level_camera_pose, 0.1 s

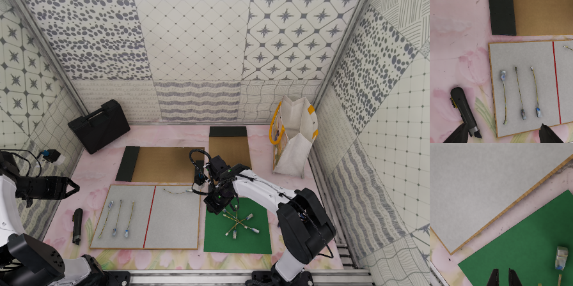R -12 805 343, -37 93 -6, 62 29 73, 10. L -479 667 352, 25 87 42, 97 -22 -11, 63. Camera 896, 0 77 63, 100 0 0
R497701336463593494562529573010 L380667338525587542597478489063

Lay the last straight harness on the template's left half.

R509701334467594498549519585015 L380667338525587542597478489062
